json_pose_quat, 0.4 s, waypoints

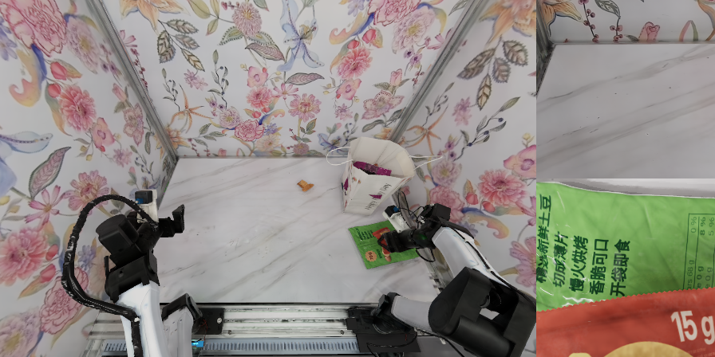R 239 -389 76, 34 16 -93, 28 -96 -6, 68. L 267 375 259, 94 0 -34, 0 -100 0, 94. Camera -61 59 799, 64 0 -77, 0 -100 0
{"right": {"position": [0.239, -0.389, 0.076], "rotation": [0.055, -0.973, -0.132, -0.181], "gripper": 0.068}, "left": {"position": [0.267, 0.375, 0.259], "rotation": [0.000, 0.819, 0.000, 0.574], "gripper": 0.094}}

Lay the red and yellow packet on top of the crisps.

{"right": {"position": [0.258, -0.407, 0.063], "rotation": [0.027, -0.973, -0.104, -0.205], "gripper": 0.065}, "left": {"rotation": [0.001, 0.819, 0.000, 0.574]}}
